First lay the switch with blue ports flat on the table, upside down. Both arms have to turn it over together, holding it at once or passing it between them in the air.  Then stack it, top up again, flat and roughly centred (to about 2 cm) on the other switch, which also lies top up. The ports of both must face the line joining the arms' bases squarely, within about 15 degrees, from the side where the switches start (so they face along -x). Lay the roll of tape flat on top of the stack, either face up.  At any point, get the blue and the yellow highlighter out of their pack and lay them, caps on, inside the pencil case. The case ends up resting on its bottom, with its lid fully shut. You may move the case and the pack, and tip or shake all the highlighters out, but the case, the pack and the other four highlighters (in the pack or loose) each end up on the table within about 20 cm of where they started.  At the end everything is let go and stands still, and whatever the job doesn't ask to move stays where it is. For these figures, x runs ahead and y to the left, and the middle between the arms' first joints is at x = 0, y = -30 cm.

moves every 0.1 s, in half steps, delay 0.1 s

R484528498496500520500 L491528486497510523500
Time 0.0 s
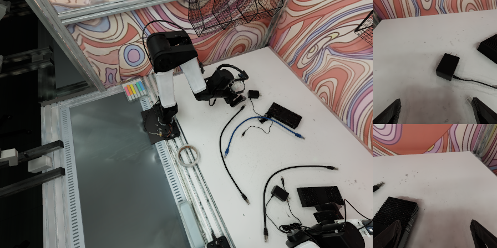C561 R633662246590538523524501403092 L565665384580546539540508409092

R465556495490500541500 L481556471495520545500
R450550501489500560500 L502540451496540565500
R442524509491500570500 L533504438499560573500
R444488523496502576500 L565468429499576573500
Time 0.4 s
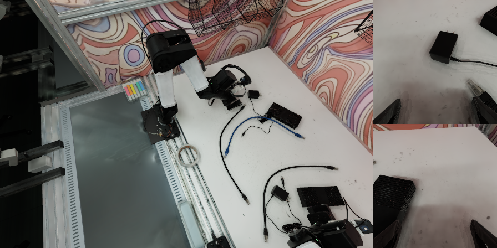C561 R627669246578559520524501403092 L567670381570565529526514405092

R434480525494506584500 L569466420497584577500
R419488524490510595500 L559490418491586581500
R404494520484514604500 L547514415488588584500
R403498522478520610500 L539522419484584578500
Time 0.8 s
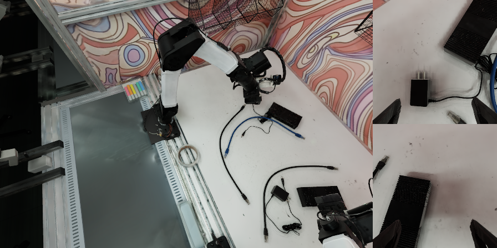C561 R624659254555581519521509403092 L587660374555583506484517403092

R400506523472522614500 L540516421481578570500
R415514529469524604500 L543512431482568555500
R427512531467524592500 L545510441482560545500
R452512528474518565500 L535510456487542527500
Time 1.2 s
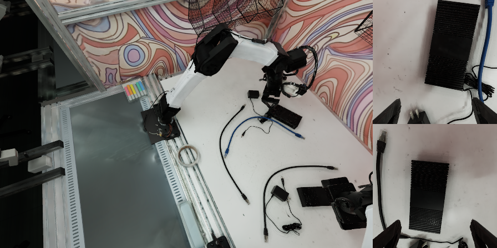C561 R621659264516599507508506401092 L604660367533593487450506414092

R474510526483514543500 L529506471490528513500
R473504504489508528500 L499504476491518512500
R474496494491506518500 L493496480493512508500
R472494489492504514500 L487498480493508508500
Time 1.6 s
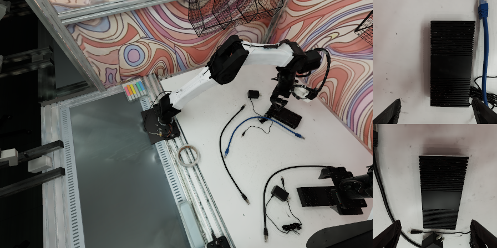C561 R622661268503600502503502400092 L610661365529594483441503419092

R476494490494502510500 L486500481493506506500
R479494494494500509500 L490500483493506506500
R483494495494500509500 L492500482492506503500
R484494496497500507500 L493500484494504504500
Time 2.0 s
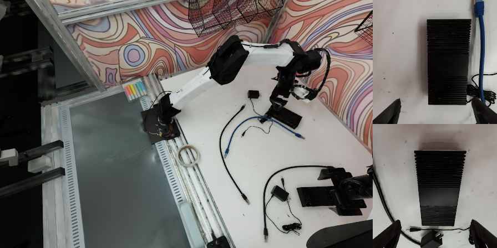C561 R620660267500600500502500400092 L609661364527595482440502420092

R490498498 L496500490495502502500
R491504496 L498500495
R495504496
R498504499
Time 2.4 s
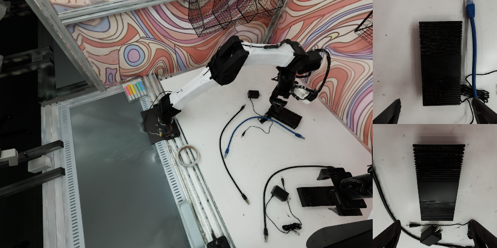C561 R619659267498600500502500400092 L608661363525594479439499421092

R500504500
hold
hold
hold
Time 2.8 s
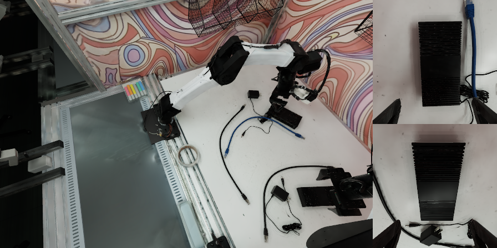C561 R619660267498600499502499400092 L608661363525594479439499421092

hold
R509522504502500494500 L513514494502498494500
R519544507504500489500 L527528487504494491500
R512568503503500493500 L524554477502494494500
R507576499502500494500 L519570469501494498500
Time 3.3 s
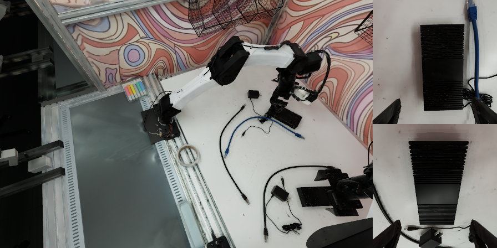C561 R618665267498600499502499400092 L610664361528594479439500421092

R505564498501500496500 L510568476501494503500
R503552497501500498500 L505564487502494505500
R505530498 L501542498503494503500
R505516498501500498500 L499524504504494501500
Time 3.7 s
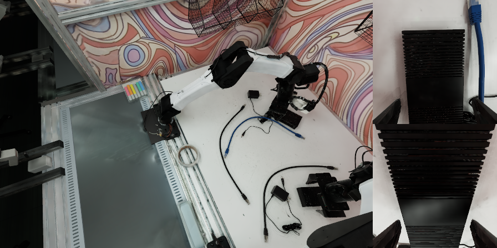C561 R617674266497600499502499400092 L611672357526594478439499421092

R503508497 L496514505504494501500
R503506497 L497510503504494501500
R501506496 L497510503504496501500
R501506496 L494510504504496501500
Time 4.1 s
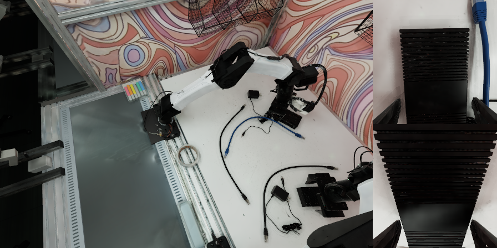C561 R617674266497600499502499400092 L611673357527594478439499420092

R501506496500500500464 L494510504504496501500
R501504496500500500464 L497506503
R501504496500500500480 L501496503
R499502497500500500490 L499496502
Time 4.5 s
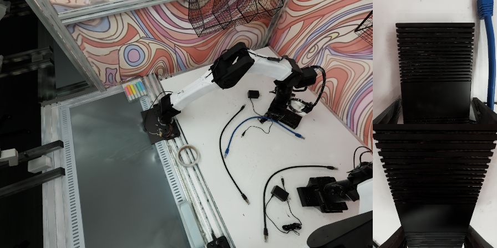C561 R617674266498600499502499400067 L611675357526594480440499420092

R498502499500500500489 L497496501
R498502499500500500489 L497496501
R495502496499500502490 L496496500
R493502495497500503490 L496496500
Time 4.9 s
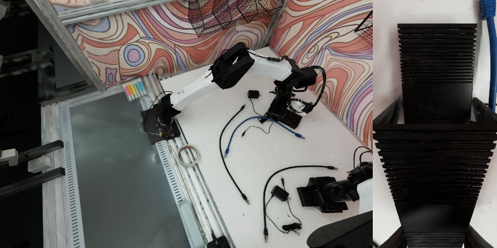C561 R617674266498600499502499400067 L611675357527594480441500420092

R487488490495500507490 L496496500499500502463
R480476486494500509490 L496496500499500502463
R485442490495500507490 L492496499499500504480
R484410491495500507490 L490498498498500506489
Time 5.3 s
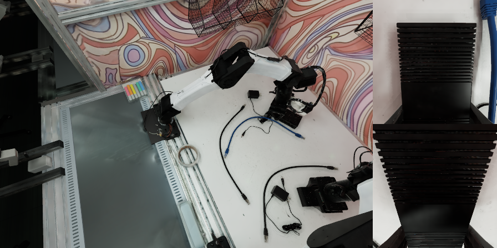C561 R617674266496600498502498400067 L611675358527594481441500419066

R496400499500500500490 L482486497498500510489
R516404509506500491490 L474474496497500512489
R510426506506500491490 L478442496498500510490
R507440505505500493490 L488412497500500506490
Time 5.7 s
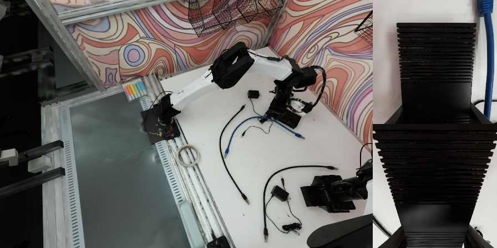C561 R617666266495600497502497400067 L608674357522595480441497419066

R504448501505500493490 L508400501500500496490
R506450502505500493490 L528406500501500486490
R507450505506500491490 L518448499499500491490
R509450506506500491490 L510472497
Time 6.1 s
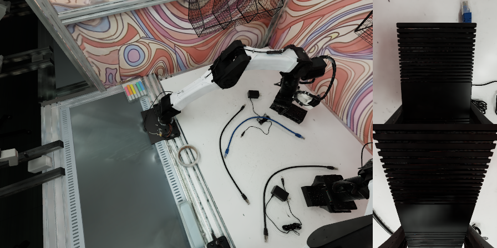C561 R617665266494600497502497400067 L610661358524595481441499419066

R509456506506500491490 L510484497
R506466502505500493490 L512488498
R502482501 L515488500499502493490
L518488499499502493490
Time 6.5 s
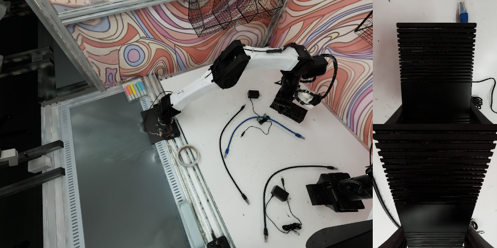C561 R618659267498600500502500400067 L609660358523595481442498419066

R500506500 L515490500499502493490
R501506503 L512498498
R501506503 L503510497
R502506501 L503510497
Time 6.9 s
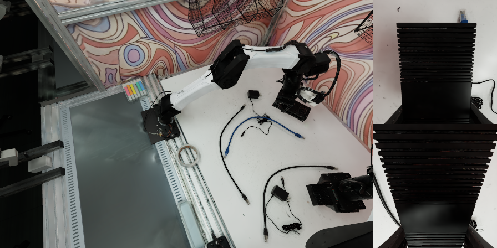C561 R617659266498600499502500400067 L611658358526595481442500419066

R502506501 L503508497
R502506501 L503506497
R502506501
R500506500
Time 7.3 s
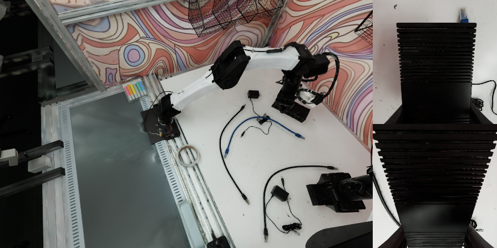C561 R617659266498600499502500400067 L611659358525595480441499419066

R500506500
R500506500
R500506500
R500506500
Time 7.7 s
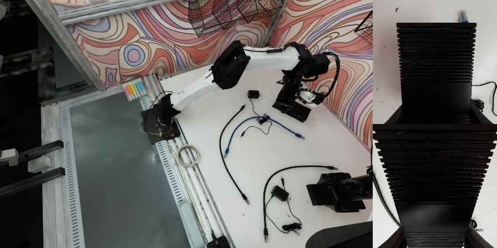C561 R617659266498600499502500400067 L611659357526594480441499419066

R500504500 L497494492501502498490
R500504500 L494488483502504494490
R500504500 L467478452502508494490
R500504500 L447454423501512492490
R500504500 L435426403501516486490
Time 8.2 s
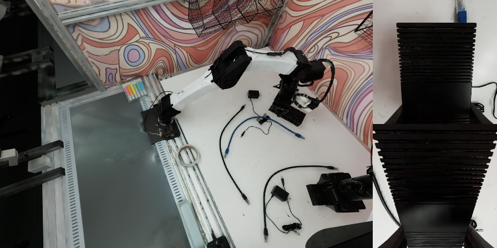C561 R617659266497600499502499400067 L605665352519596479439495421066

L439412398502518479490
L433432398501518481490
L425458397501518487490
L424480399501518492490
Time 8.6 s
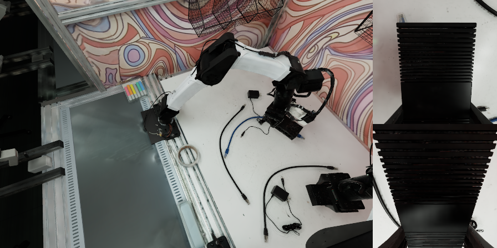C561 R617660266497600499502499400067 L592657334521595476428498431066

L427488402501518492490
L432492406500520489490
L433496409501520487490
L432506406501520487490
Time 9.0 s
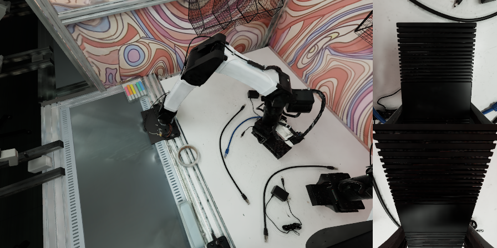C561 R617660266497600499502499400067 L578660316517595472418498443066

L431514403500522489490
L432522412499522491490
L436526423501520492490
L452518447500512494490
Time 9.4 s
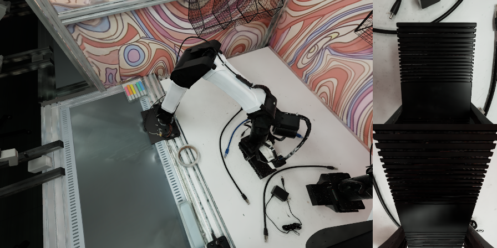C561 R618660266497600499502499400067 L563667300511595470409497458066

L465510464502508494490
L489494485501500492490
L499488497501496492490
L507482505501494492490
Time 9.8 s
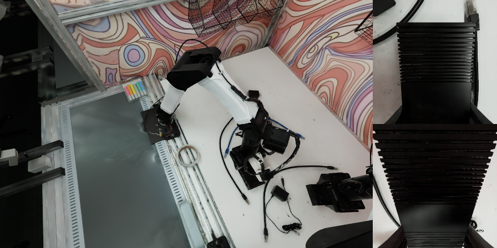C561 R618660266497600499502499400067 L558670295509595469407497464066

L508482507502494494490
L505482509502494494490
L505482509502494494490
L503484508502494494490
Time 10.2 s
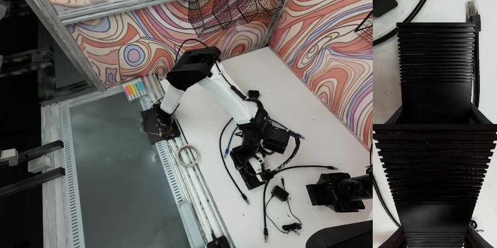C561 R618660266497600499502499400067 L559669295511595469407498463066

L501490507
L498500506
L497506503
L497506503
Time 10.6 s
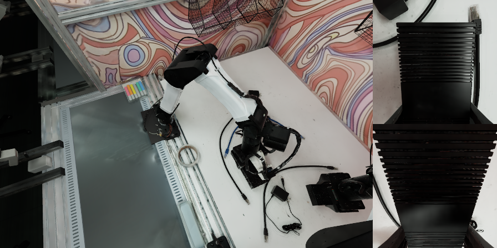C561 R618660266497600499502499400067 L559667296513594470408500461066

L497504501
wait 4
L500510494498500499490
L503520488497500497490
L501532487
L501538486
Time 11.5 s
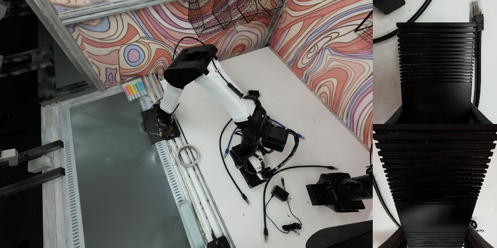C561 R618660266497600499502499400067 L558670296513595470408500460066

L502536490498502499490
L503534493
L503526493501502503490
L500522496
